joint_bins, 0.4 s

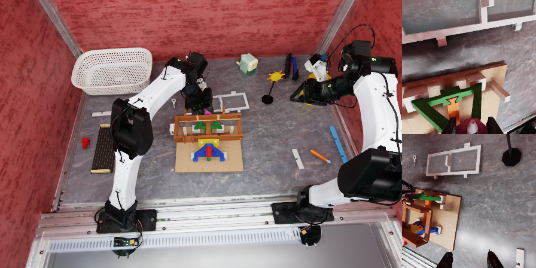R joints -13 84 87 -76 -32 -10, 309 -285 243, 37 44 -82, 11 -90 -43, 30. L joints -31 127 117 -69 22 -31, 368 2 113, -6 -41 -91, -3 -91 41, 29. Camera -133 34 831, 49 0 -87, -5 -100 -2

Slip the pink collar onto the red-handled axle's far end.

128 128 128 128 128 128 89 127 119 113 137 130 125 0
